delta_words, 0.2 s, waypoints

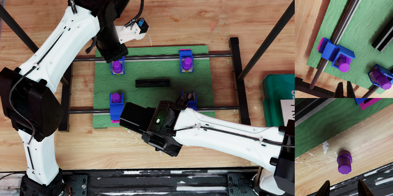R 23 768 127, 2 100 0, 88 -1 -47, 42. L -121 715 373, 3 100 2, 50 0 -87, 3. Camera 846, -3 95 32, 100 3 0

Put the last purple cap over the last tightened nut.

R right 2 down 22 away 2 tipaway 1 ccw 3 tipleft 1 open 1 L away 1 ccw 1 open 1
